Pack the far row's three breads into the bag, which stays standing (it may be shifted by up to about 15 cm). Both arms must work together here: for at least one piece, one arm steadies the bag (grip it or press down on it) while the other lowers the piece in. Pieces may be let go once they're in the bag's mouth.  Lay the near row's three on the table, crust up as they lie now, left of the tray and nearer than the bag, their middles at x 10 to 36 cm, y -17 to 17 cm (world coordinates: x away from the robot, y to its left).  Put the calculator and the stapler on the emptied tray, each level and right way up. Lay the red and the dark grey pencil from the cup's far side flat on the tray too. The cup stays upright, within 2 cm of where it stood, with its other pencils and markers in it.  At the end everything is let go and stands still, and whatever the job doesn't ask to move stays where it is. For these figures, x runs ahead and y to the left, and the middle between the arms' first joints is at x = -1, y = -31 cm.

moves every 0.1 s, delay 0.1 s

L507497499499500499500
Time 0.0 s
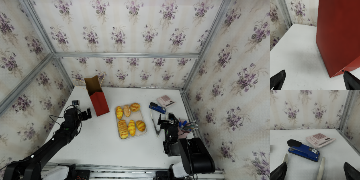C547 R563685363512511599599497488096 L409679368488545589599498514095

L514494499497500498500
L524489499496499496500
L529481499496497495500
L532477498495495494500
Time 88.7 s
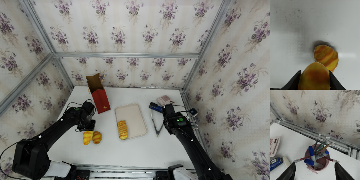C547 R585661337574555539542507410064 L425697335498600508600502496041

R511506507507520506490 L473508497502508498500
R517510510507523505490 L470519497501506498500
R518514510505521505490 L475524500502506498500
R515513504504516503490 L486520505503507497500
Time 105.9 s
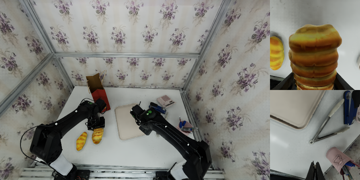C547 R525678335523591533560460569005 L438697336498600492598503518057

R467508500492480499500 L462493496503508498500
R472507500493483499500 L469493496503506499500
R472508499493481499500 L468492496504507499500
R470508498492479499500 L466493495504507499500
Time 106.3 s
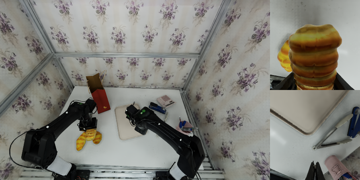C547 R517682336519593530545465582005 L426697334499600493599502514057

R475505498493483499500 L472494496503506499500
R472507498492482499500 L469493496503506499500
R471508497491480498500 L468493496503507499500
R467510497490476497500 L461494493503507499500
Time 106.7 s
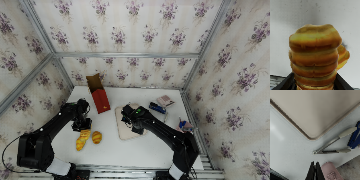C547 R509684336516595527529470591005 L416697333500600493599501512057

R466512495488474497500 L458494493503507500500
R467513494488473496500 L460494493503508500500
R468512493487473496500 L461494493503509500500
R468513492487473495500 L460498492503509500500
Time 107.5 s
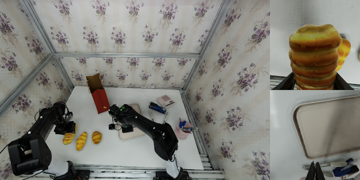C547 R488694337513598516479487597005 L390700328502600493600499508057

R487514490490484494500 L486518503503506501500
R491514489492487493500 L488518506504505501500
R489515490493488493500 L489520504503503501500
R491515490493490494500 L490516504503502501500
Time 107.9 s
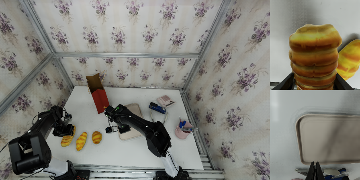C547 R484698336515598513465493594005 L387707327501600493600499504057

R496514491495493494500 L492511506504502501500
R500511492496495494500 L493508505504501501500
R500511492497497494500 L494506505503501500500
R500513492497498494500 L495506504
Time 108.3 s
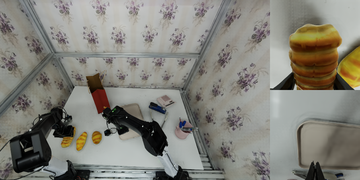C547 R483701335518598511460497592005 L386710328501600494600500503057

R500513493498498494500 L495506503
R501512495499498494500 L495506502
R501511495499499495500 L496505502
R501509495499499496500 L496503502
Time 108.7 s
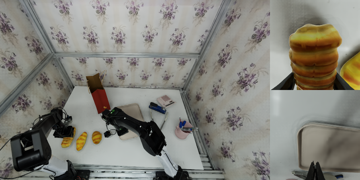C547 R483703335520597511459498591005 L385712328501600494600499503057

R501508495498499496500 L497501502
R501507495498499496500 L497500502
R501507494498500496500 L498500502
R501506494498500497500 L498500501
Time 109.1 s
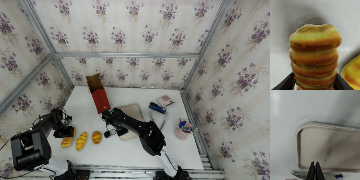C547 R482704335521597512459498591005 L385712328501600494600500503057

R501505494498500497500
R502504495498500497500
R502503496
R502500497
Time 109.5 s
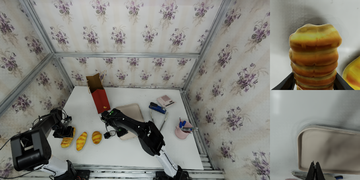C547 R482706334523597511458500591005 L384712328500600495600500502057

R501498499
R500497499
R500498500
hold
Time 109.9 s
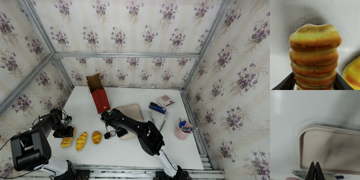C547 R483706334524597510458501591005 L384712328501600495600500502057

hold
hold
R495500500 L500500500500500501519
R491500500 L500500500500500501519
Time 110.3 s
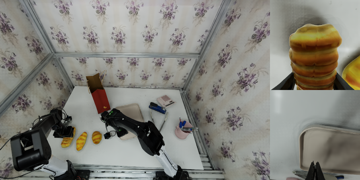C547 R483705333524597510458501591005 L385712328501600495600499502060

R488506500 L500500500500500501512
R489514499500501500500
R495521499 L499490501
R497524500 L499481501
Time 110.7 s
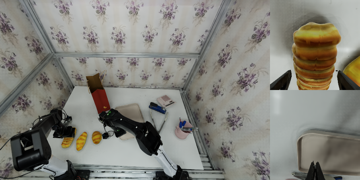C547 R479707333524597510459501591005 L385713328501600495600499502075

R498526501 L499466501
R498529501 L499455502
R498527501 L500451500
R497524501 L502453495
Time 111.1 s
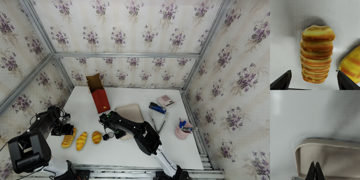C547 R480713333525596510459501591005 L384704330500600498600500502075

R497516501 L503461492497500499520
R498511501 L504467491497500499520
R498508501500500501514 L504479492497500499511
R500508500499500501512 L503487493
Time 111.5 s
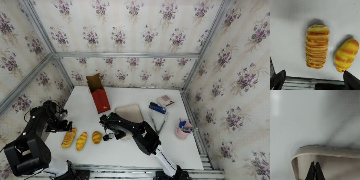C547 R479716334524597511459500591008 L384692330500600497600500502094

R500508500499500500508 L502492495
R500508500 L501493498
R501498500498500504500 L500493499
R501487499496500508500 L499493501
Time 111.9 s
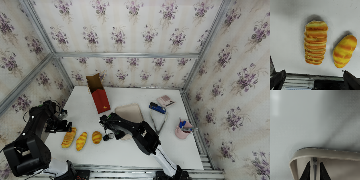C547 R479717334524597510459500591017 L384692329501600496600499502094

R501471500496501514500 L499495501
R500453504498502520500 L499497500
R504447508503505522500
R506449510508508522500
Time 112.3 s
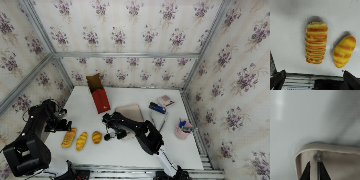C547 R481713333516599506462500593017 L384690329501600496600500502094

R510460510513511518500
R511469512516513516500
R512474516520516514500
R513475521523518513500
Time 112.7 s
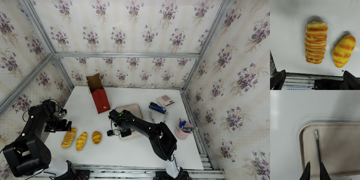C547 R487703334502599516473485595017 L384690329501600496600500502094

R514474524525519513500
R515473525526520513500
R517473526526520513500
R519472526526521513500
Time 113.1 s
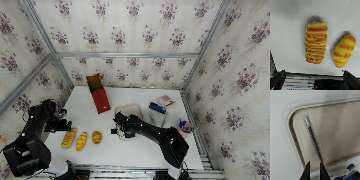C547 R493701336501595532488468594017 L384690329501600496600500502094

R521472526526521513507
R522471525526521513507
R523471524526521513505
R525470524527521514500
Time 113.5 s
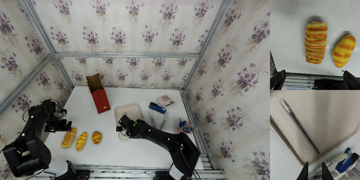C547 R502698340504586551508448585023 L384690329501600496600500502094

R527470524527522514500
R528470523527522515500
R529469523527522515500
R530469521527522516500
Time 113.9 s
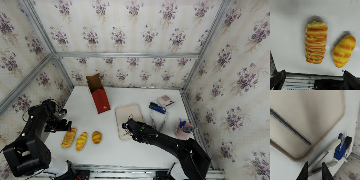C547 R512695344509575566526434571024 L384690329501600496600500502094

R531468520527522516500
R532467518527522516500
R532467516527522516500
R533467514527522516500
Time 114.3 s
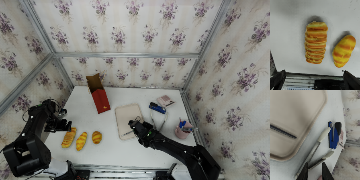C547 R523691346517562576543426551024 L384690329501600496600500502094

R534468511527522516500
R535468510528522517500
R535467507528521517500
R536467506528521517500
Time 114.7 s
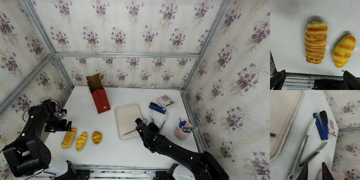C547 R533689347525551582555423531024 L384690329501600496600500502094

R536466503528521517500
R536467501528522517500
R537468498528522517500
R538469496529521518500
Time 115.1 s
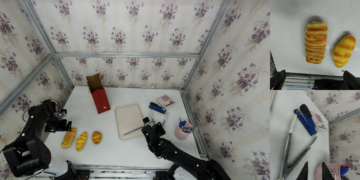C547 R546684345537536586567426502024 L384690329501600496600500502094

R539470494529521518500
R539470493529521518500
R539470494529521517500
R541471495528521517500
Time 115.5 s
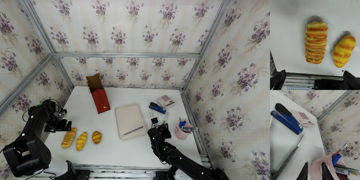C547 R556681343548525584572434479024 L384690329501600496600500502094

R529474497523516514500
R526475499522513513500
R524478500520511512500
R526482500519511511500
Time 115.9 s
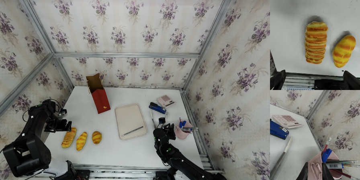C547 R566678341558517579572444459024 L384690329501600496600500502094

R517481501516507509500
R511483504514504508500
R509486507512502506500
R510489507510502505500
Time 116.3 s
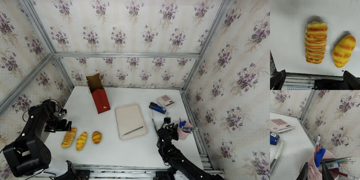C547 R573677341564514575571453448024 L384690329501600496600500502094

R508489507510501504500
R504486506510500504500
R504487506509500504500
R504487507508500503500
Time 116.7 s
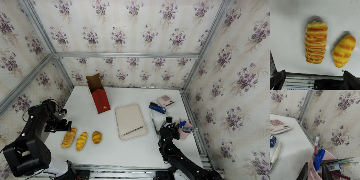C547 R575678342565513575571455447024 L384690329501600496600500502094

R506489508508500503500
R504488507508500502500
R502486505508500502500
R500485502508499502500
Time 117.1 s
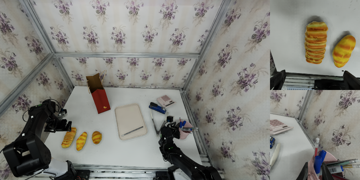C547 R576679344565514575571455446024 L384690329501600496600500502094

R501485501508500502500
R501485501508500502500
R501485501508500502500
R501487500507500502500
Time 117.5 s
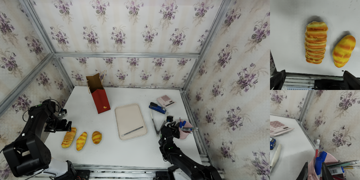C547 R576677344564512576572457446024 L384690329501600496600500502094

R501490500505501502500
R501495500
hold
hold
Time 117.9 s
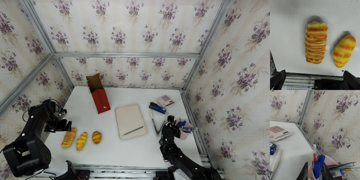C547 R576675344564510576572460444024 L384690329501600496600500502094

hold
R503501503
R505502506
R507503510
R507502514499498500500
R506500516
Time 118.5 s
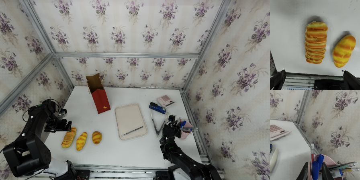C547 R579677345567511574571459442024 L384690329501600496600500502094

R504497517501497500500
R500495515502496500500
R499495513502497500500
R500494512502497500500
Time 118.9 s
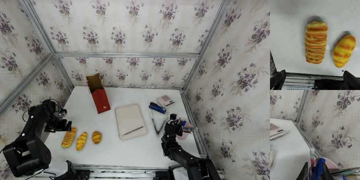C547 R582678348566512574571458443024 L384690329501600496600500502094

R501495513502498500500
R501495511
R500496511
R501496511
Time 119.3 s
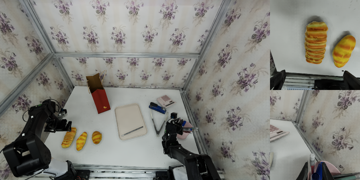C547 R583678350566511574571459443024 L384690329501600496600500502094

R500496510
R499496508
R497495506
R497496505
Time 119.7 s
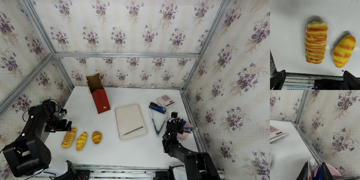C547 R584678351566511574571459443024 L384690329501600496600500502094

R497496505
R498496505
R498497504
R498499502
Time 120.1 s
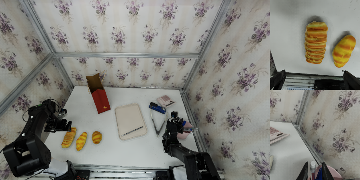C547 R584677352566510575571459443024 L384690329501600496600500502094

hold
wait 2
R500500500500500500494
R501500501500500500494
R501500501500500500488
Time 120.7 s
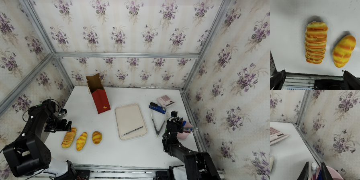C547 R583677352565510575572459443020 L384690329501600496600500502094

R500500501500499500490
R500500500500500500492
R501499500500500500495
R500496499500500500495
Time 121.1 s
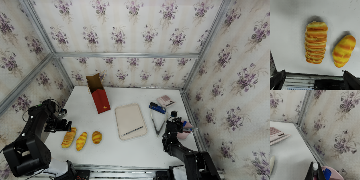C547 R583677353564510576572459444006 L384690329501600496600500502094

R499493499500500500495
R497486500500500500495
R495481500500500500504
R493476499
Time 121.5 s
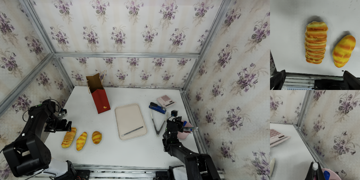C547 R583673354564509576572461443005 L384690329501600496600500502094

R490474498
R489471498496502500500
R489470498495502500500
R490470497494503500500
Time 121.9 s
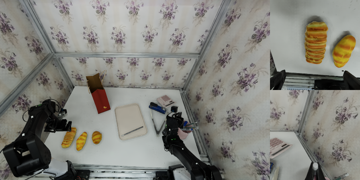C547 R579662355563507577573462443005 L384690329501600496600500502094

R491472496494503499500
R493470495494503499500
R495468495494503499500
R498463494495502500500
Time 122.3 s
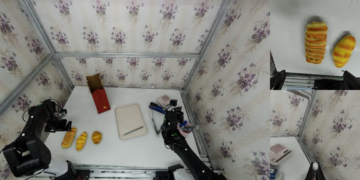C547 R576648356564507577573462443005 L384690329501600496600500502094

R500460494495502500500
R497463494493500499500
R493467495491498497500
R481485497486493494500
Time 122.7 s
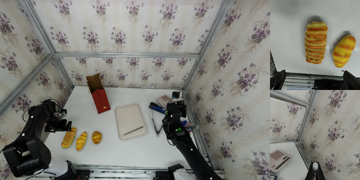C547 R575632356564507577573462443005 L384690329501600496600500502094

R473500499481490491500
R466515502476486488500
R464521503474485486500
R464523502475484486500
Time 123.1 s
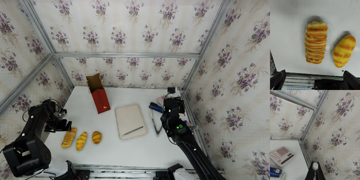C547 R566627358556513582576452456005 L384690329501600496600500502094

R464523502476484486500
R465524501477483487500
R465524501477483487500
R464525500478483487500
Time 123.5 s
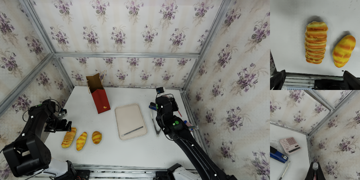C547 R553633360542527586574435484005 L384690329501600496600500502094

R463526499478482487500
R463528497478482487500
R464528496478482487500
R464528496478482487500
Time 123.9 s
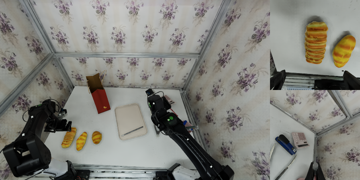C547 R541639362530540586568427510005 L384690329501600496600500502094

R464529495478482487500
R465531493478482487500
R465533492479481488500
R465534491479481488500
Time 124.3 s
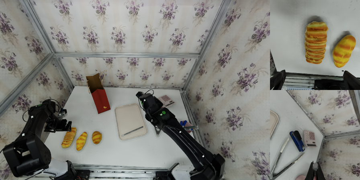C547 R528647363520554582556425536005 L384690329501600496600500502094

R465534490479481488500
R465533489479481488500
R466534488479481488500
R467535486479481488500
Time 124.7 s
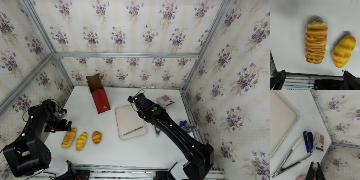C547 R516656363511567574541430558005 L384690329501600496600500502094

R468536484478480488500
R469536482478480488500
R471536480478480488500
R472536478478480488500
